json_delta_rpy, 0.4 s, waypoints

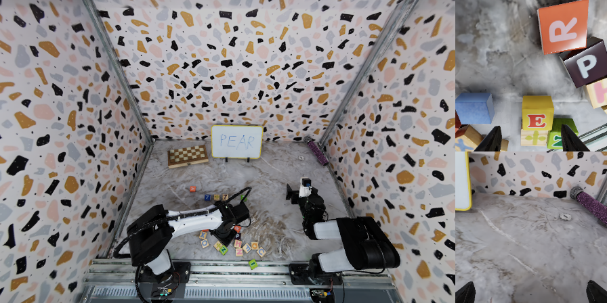R 356 -296 99, 97 -2 -25, 0 -100 8, 94. L 128 73 43, -1 1 -100, -63 -78 0, 50. Camera -106 64 883, 66 -1 -75, 1 -100 2

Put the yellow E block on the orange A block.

{"right": {"position": {"x": 0.0, "y": 0.0, "z": 0.2}, "rotation": {"roll": 0.0, "pitch": -0.1, "yaw": 0.0}}, "left": {"position": {"x": -5.1, "y": -2.7, "z": -18.2}, "rotation": {"roll": -0.1, "pitch": 0.0, "yaw": -1.5}}}
